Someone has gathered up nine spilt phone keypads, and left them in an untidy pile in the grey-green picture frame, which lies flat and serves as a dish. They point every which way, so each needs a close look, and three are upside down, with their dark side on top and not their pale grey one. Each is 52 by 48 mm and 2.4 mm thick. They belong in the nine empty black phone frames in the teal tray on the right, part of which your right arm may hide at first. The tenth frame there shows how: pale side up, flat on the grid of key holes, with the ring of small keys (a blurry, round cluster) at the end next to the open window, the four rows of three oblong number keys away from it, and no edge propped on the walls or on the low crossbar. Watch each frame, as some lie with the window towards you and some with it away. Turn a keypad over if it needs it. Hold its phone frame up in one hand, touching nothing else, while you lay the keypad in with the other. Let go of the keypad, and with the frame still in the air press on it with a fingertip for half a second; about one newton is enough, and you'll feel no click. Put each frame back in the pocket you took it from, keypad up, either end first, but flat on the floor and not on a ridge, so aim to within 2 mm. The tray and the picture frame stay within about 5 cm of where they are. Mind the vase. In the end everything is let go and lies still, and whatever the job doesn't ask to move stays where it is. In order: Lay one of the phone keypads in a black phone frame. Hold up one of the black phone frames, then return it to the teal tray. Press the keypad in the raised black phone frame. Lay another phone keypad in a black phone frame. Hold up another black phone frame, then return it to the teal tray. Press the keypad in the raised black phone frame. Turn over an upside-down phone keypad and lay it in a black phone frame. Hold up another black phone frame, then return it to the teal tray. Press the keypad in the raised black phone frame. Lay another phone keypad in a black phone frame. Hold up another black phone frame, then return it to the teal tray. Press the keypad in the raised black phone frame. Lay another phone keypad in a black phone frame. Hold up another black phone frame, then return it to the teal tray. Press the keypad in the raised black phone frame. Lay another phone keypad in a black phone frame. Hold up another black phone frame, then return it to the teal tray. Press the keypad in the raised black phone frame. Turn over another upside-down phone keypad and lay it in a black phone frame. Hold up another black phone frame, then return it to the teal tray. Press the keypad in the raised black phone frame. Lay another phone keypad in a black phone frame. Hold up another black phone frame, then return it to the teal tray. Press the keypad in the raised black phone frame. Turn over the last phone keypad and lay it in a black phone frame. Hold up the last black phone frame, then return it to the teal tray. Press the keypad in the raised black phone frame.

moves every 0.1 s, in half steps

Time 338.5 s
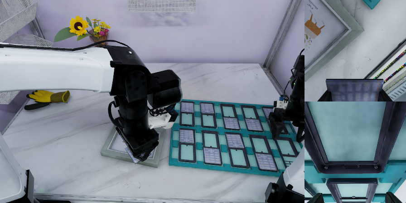C543 R604637347494594467599501487069 L488608324496600498560501420051

R497522498
R497518498
R498514499
R498510499
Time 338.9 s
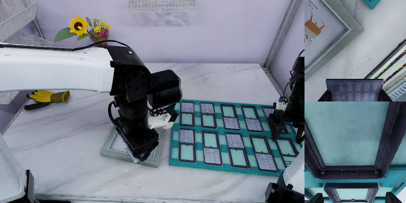C543 R604638346495594466599501487069 L488608324496600498560501420051

R496510500
R496510500
R497510498
R498508496
R498506499
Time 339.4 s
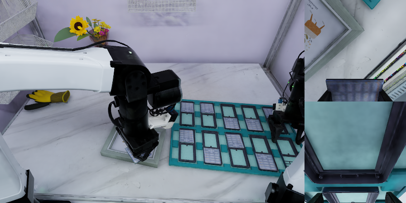C543 R604639346495594466599501487069 L488608324496600498560501420051

hold
hold
hold
R498498499500500500479 L505500499500512500500
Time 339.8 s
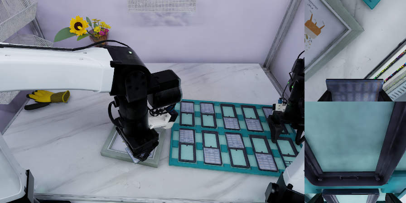C543 R604639346495594466599501487064 L488608324496600498559501419051

R498498499500500500479 L508500498500524500500
R498500499500500500480 L514502496500536500500
R500500500500500500487 L518504497500544500500
R500492500500500500487 L527506497500550500500
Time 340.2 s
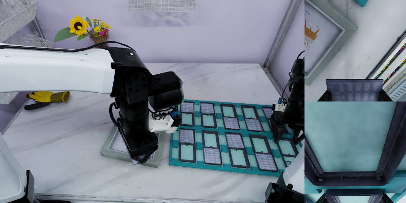C543 R604639346495594466599501487054 L489608323495600498546501411051

R500486500500500500487 L533506498500554500500
R500474500 L538506501501558498500
R500460500 L538506501501560498500
R502442501 L537508503501560498500
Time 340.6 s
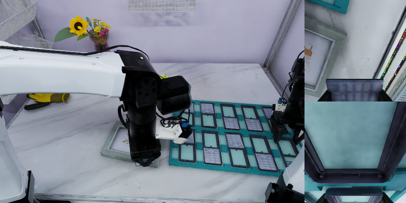C543 R604638346494593464599501487054 L493610321494600499520500402051

R501428503 L537508503501560498500
R480426502504502498490 L534510508501558498500
R458430501 L531510511501554498500
R430444501503504499490 L525508512501548498500
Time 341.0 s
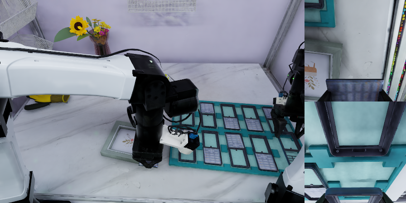C543 R601631347496594465599500488053 L496612321494600500494499400051

R415458500502506501490 L521506512502542497500
R421470494501508503490 L517504510502534497500
R417476492500510504490 L516502509502522497500
R415476495501512503490 L511502509501514498500
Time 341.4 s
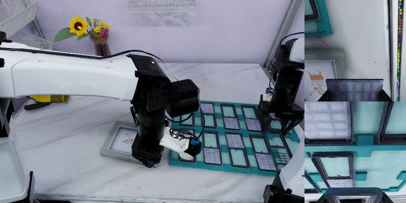C543 R589628347497593464599499488053 L498612321495600501479500402051

R408478496502512504490 L511502509501506498500
R404478495502512504490 L509502508
R404480495502514504490 L509502508
R404480495502514504490 L509502508
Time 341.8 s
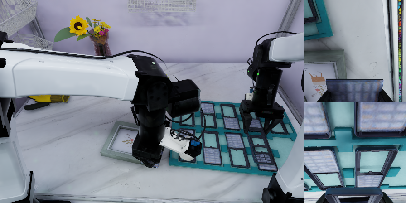C543 R574627347497593464599499487053 L498612321495600501477500403051

R404482495502514504490 L509500505
R405482494502514504490 L505498503
R406482495502516504490
R406484495502516504490
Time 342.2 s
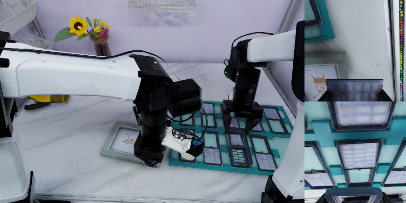C543 R559627347496593464599498485053 L499612322495600501476500403051

R405484496502516504490
R405484501502514504490
R405484505504514505490
R403484509504514505490
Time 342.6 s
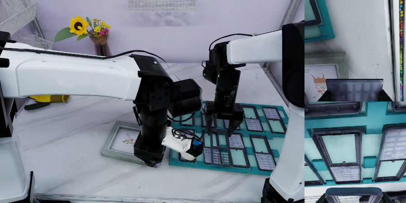C543 R545626345496593464599498483053 L499612322495600501476500403051

R403488511504516505490
R402492510501516505490
R402492510501514505490
R402492510501514505490
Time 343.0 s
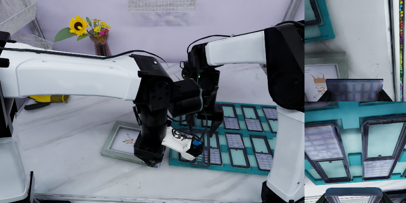C543 R530626345495593464598497481053 L499612322495600501476500403051

R400492509503514506490
R401492508501514505490
R405490508501514505490
R430490510501512505490
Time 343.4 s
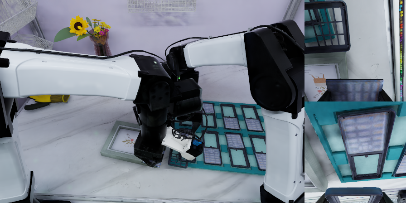C543 R516626345494593465598498478053 L499612322495600501476500403051

R441490506501510505490
R449490505501510505490
R449490505501508505490
R451490504501506505490
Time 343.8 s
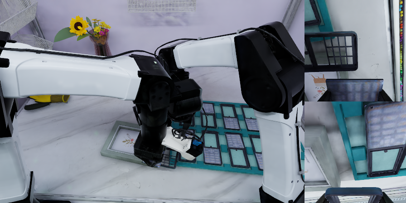C543 R509626345494594465597497475053 L499612322495600501476500403051

R460490505501506505490
R471490506501506505490
R474488506501504505490
R474488506501504505490
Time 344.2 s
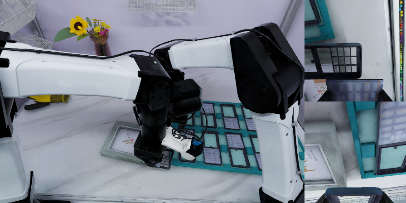C543 R506626344493594466596497474054 L499612322495600501476500403051

R470488504501504505490
R469488501501504505490
R472488500499504506490
R477490503499504506490
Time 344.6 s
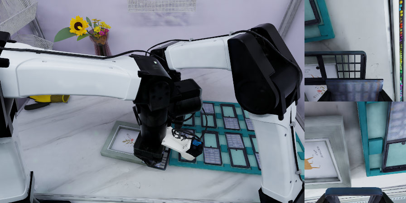C543 R504626344493594466596498473054 L499612322495600501476500403051

R483490506500502504490
R486490504
R488490505
R489490503
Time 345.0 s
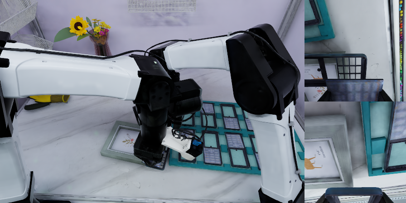C543 R503626344492594466596498472054 L499612322495600501476500403051

R491490504
R492492502
R496494500
hold
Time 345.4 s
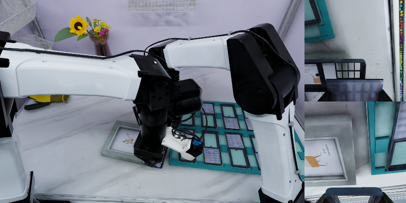C543 R502625344491594466596499472054 L499612322495600501476500403051

hold
hold
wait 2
L501508505
L503516511
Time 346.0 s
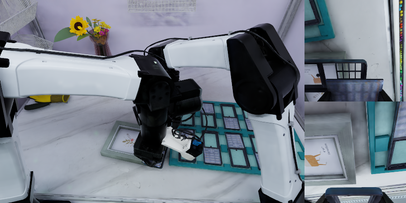C543 R502625344491593466596499472054 L499612322495600501476500403051

L505520515498500499500
L505520512
L506526510
L506528506496500500500
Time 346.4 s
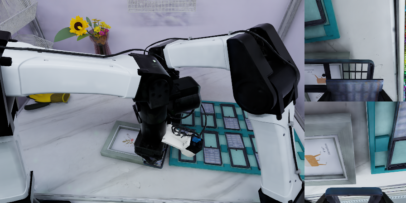C543 R502625344491593466596499472054 L499613324497600502477501403051

L507532508
L504530505
L502530501
L500530500
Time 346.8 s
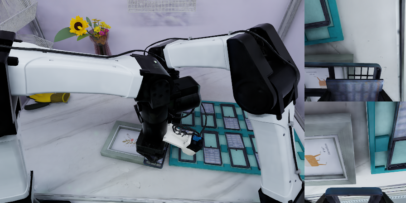C543 R502625344491593466596499472054 L500614325498600502478501403051

L498528499
L497528498
L496526495
L495526493
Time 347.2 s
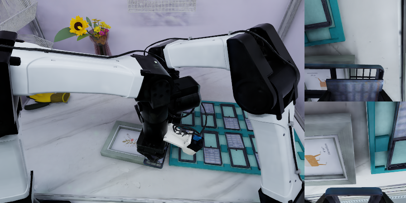C543 R502625344491593466596499472054 L501615326498600502478501403051

L495524493
L496520495
L499512497
hold
